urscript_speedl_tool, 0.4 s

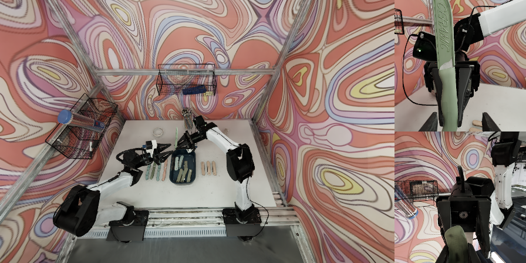R -115 638 421, -90 16 -40, 41 4 -91, 18. L -148 617 394, 92 -13 37, 38 3 -93, 42. Camera 896, -1 77 64, 100 1 0

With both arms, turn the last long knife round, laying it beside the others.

speedl(in_tool([0.001, 0.000, 0.001, 0.00, 0.00, -0.01]), a=5) # right
rq_move(255) # right
speedl(in_tool([-0.006, -0.002, 0.033, -0.01, 0.01, -0.01]), a=5) # left
rq_move(141) # left
